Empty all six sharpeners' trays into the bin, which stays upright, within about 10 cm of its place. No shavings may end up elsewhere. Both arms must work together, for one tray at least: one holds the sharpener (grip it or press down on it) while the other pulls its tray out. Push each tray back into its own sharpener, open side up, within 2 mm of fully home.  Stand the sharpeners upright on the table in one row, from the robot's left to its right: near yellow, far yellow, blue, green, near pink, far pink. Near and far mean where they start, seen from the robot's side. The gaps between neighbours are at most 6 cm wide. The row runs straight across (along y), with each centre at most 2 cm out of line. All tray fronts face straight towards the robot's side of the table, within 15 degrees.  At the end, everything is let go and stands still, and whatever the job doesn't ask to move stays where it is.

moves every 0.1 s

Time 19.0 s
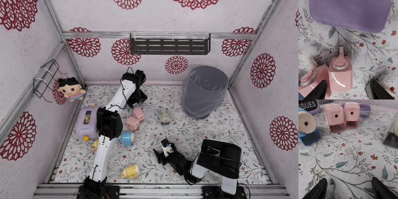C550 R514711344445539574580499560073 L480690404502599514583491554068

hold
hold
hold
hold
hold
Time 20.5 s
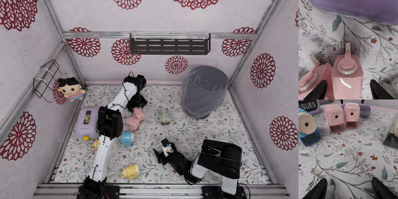C550 R514711345445538574580499560073 L480698400501600503584498555068

L501501497499500499500
L500506497498500500500
L500512498497499501500
L500517498496499501500
L500520499496500501500
L500518499497500501500
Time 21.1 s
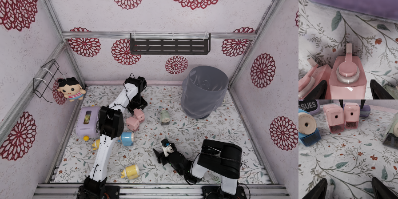C550 R514711345445538575580499559073 L480702399500600500584500555068

L500514500
L500510500
L499512498
L499512498498500500500
L499514496
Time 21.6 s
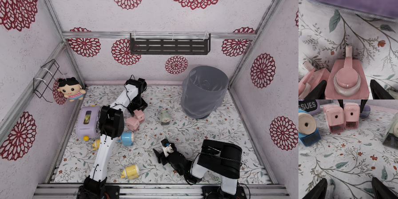C550 R514711345445538575580499559073 L480705400500600499584501555068

L499512497498500500500
L498511497
L499506498
L499505498
L498505498
L498505497498500501491
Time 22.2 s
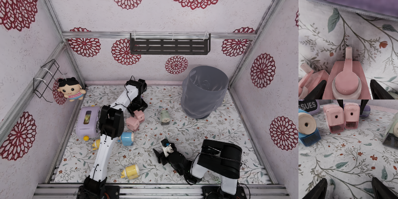C550 R514711345445538575580499559073 L480707399500600499584501555066

L498505497498500501491
L498505498499500500482
L498504498499500500482
L499502499499500500482
L499502499499500500491
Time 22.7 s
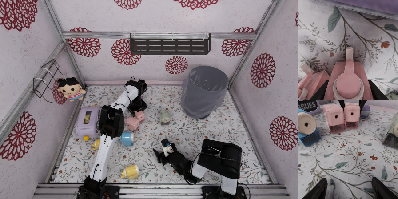C550 R514711345445538575580499559073 L480708399499600498584501555055

L499502498499500500491
L499502498499500500491
L500502498
L500502498
L500502498
L500502498
L500502498
L500502498
L500502499
L500502498
L500502498
L500502498
L500502498
L500502498
L499493497
L499484496500500500490
L500475496501499500490
L501465496502499499490
L515464492503498499490
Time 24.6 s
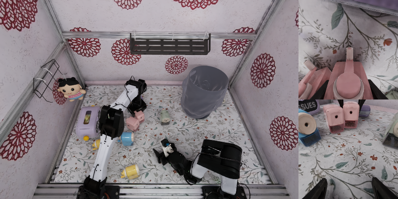C550 R514711345445538575580499559073 L480705398499600497584502555055

L529467490505497498490
L528474489504498499490
L533476486504498498490
L533476485505497498490
L536476483505496498490
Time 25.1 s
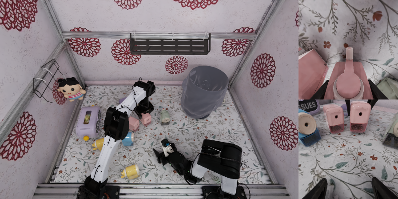C550 R514711345445538575580499559073 L492705392499600496584504555055

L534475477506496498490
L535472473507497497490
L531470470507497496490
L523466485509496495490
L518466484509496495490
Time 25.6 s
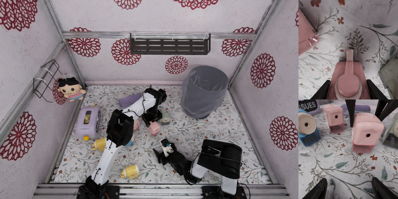C550 R514711345445538575580499559073 L503704379497600495584506554050

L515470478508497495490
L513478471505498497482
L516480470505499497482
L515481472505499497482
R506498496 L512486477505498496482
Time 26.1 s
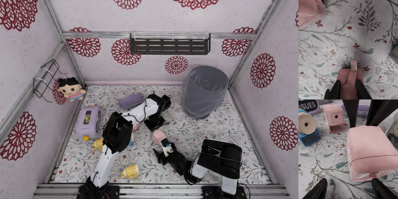C550 R514711344446538575580499559073 L505704367496600496583506555023

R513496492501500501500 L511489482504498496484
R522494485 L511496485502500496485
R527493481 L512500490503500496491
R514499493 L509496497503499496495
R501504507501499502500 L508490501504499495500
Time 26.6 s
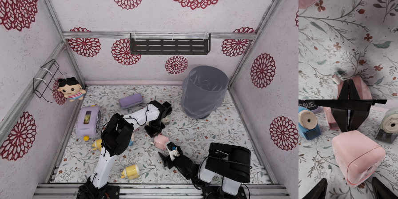C550 R521709340445538574580498560073 L506709360495600494583508554000

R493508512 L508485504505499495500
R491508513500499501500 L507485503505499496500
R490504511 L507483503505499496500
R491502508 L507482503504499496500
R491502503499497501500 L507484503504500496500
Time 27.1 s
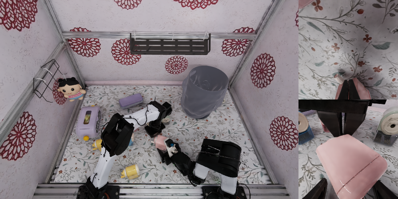C550 R520711345447537577582498557073 L506710361495600494583507555000

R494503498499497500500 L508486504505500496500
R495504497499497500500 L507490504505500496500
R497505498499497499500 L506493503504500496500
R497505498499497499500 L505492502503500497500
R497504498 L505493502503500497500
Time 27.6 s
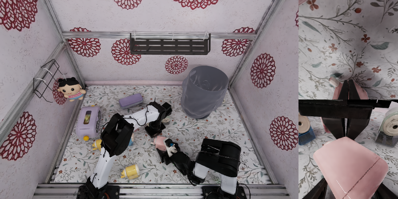C550 R519711345446537576581499558073 L507710361497600496583505555000

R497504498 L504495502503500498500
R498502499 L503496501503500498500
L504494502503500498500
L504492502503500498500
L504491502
